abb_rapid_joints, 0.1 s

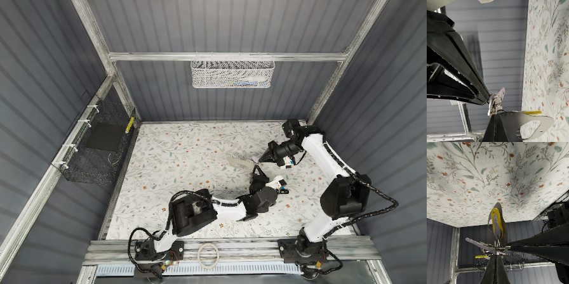R joints 7 100 91 -75 -44 106, 322 -147 203, -1 70 -72, -99 8 9, 1. L joints -73 120 72 41 -68 87, 296 -123 185, 100 -8 -5, -4 5 -100, 2. Camera -104 78 900, 61 -1 -79, -2 -100 0
T_ROB_R: MoveAbsJ [6.8,99.9,91.0,-74.6,-43.8,106.1], vmax, fine, tool0;
T_ROB_R: g_MoveTo 1.4;
T_ROB_L: MoveAbsJ [-73.0,119.6,71.8,41.1,-68.1,86.7], vmax, fine, tool0;
T_ROB_L: g_MoveTo 1.5;

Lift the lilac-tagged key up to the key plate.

T_ROB_R: MoveAbsJ [6.9,100.1,91.0,-74.9,-43.3,106.1], vmax, fine, tool0;
T_ROB_R: g_MoveTo 0.0;
T_ROB_L: MoveAbsJ [-73.2,119.6,72.1,42.2,-67.8,86.8], vmax, fine, tool0;
T_ROB_L: g_MoveTo 0.0;
